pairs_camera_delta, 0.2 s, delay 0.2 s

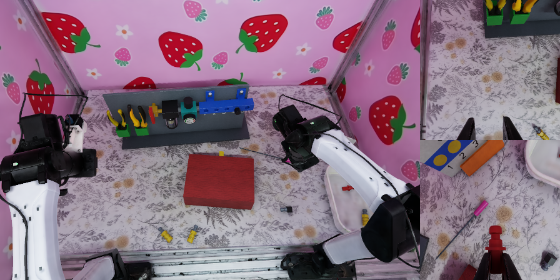R 283 56 820, 30 25 92, 41 84 -36, 14. L -324 60 687, -3 6 100, 100 -3 3, 27. Camera 874, 1 -55 -84

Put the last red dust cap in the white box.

R: position x=+104 y=+63 z=-21 rotation rx=-9.3 ry=+6.4 rz=+19.6 grip=-6 | L: grip=+1
